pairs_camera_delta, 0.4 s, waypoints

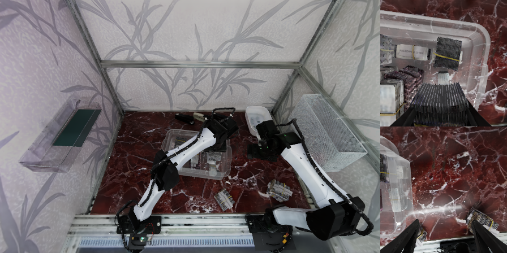R 328 143 785, 3 37 93, 99 11 -7, 80. L 124 114 839, 5 37 93, 100 0 -5, 57. Camera 883, 1 -63 -77

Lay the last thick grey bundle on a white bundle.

R: position x=+0 y=+0 z=+0 grip=+1 | L: position x=-41 y=-84 z=-3 rotation rx=+8.2 ry=+3.4 rz=+3.3 grip=-40
